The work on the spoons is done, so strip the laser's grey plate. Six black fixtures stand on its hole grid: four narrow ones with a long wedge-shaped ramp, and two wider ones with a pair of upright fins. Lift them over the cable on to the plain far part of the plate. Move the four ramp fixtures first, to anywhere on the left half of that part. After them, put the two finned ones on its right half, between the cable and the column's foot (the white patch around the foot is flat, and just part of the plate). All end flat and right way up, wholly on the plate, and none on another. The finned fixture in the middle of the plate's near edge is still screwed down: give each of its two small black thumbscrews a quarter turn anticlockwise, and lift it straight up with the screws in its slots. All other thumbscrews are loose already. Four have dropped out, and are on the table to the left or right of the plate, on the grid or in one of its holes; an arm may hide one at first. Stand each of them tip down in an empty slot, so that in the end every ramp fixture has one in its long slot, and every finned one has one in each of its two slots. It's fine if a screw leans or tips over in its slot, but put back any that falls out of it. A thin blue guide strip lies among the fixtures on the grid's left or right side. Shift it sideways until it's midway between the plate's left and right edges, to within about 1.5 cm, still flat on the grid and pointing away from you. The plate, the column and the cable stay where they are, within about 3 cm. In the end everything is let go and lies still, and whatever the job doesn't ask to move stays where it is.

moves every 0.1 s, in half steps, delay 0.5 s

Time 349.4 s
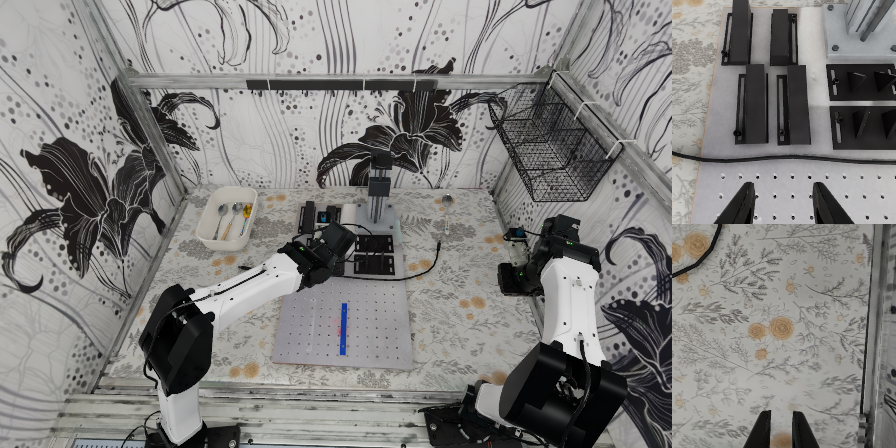C549 R597676351500594533600501497012 L492680377505574567600500493039

hold
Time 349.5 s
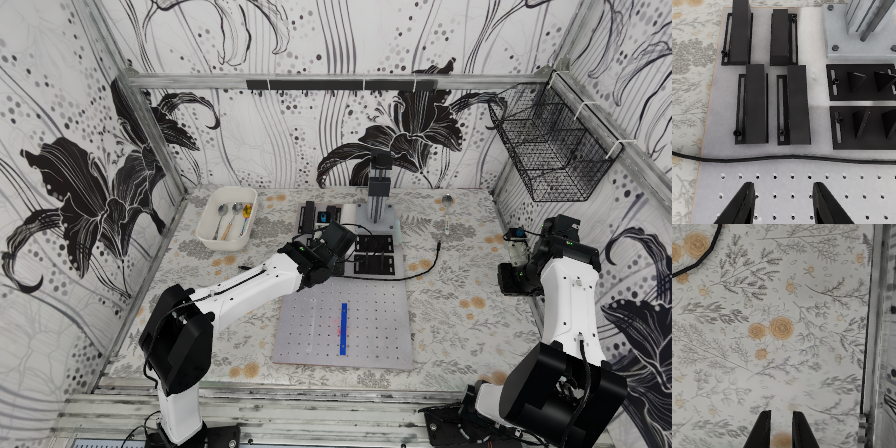C549 R597676351500594533600501497012 L492680377505574567600500493039

done
